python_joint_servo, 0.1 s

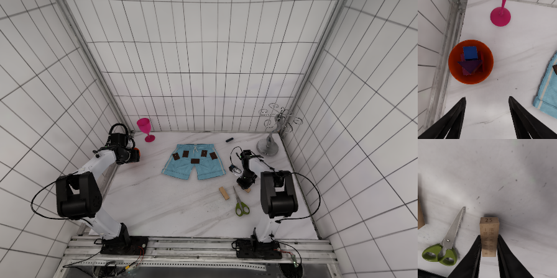R joints 5 101 62 -52 0 -40, 296 -276 23, -1 0 -100, 72 -70 -1, 24. L joints 9 97 71 -34 -2 -2, 411 375 112, 48 10 -87, 20 -98 0, 68. Camera -124 -89 880, 67 2 -74, 2 -100 -1
right.servo_j([0.091, 1.768, 1.089, -0.904, 0.005, -0.700])
right.gripper.move(0.024)
left.servo_j([0.158, 1.693, 1.236, -0.598, -0.033, -0.033])
left.gripper.move(0.068)

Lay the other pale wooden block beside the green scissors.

right.servo_j([0.085, 1.778, 1.080, -0.876, 0.006, -0.696])
right.gripper.move(0.000)
